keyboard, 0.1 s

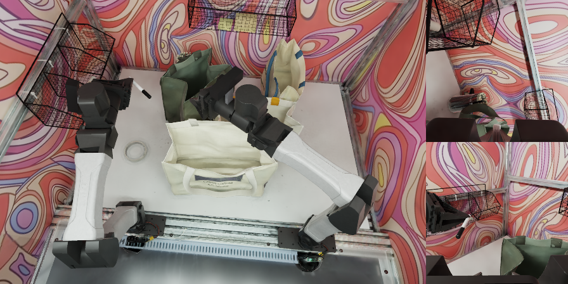R -36 581 463, -74 7 66, 66 -1 75, 40. L -240 585 521, -8 21 97, 32 -92 22, 8. Camera 961, 1 88 48, 100 -1 0

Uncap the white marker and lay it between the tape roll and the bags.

R> a8 q1 L> d2 w1 i1 q1 l1 x8
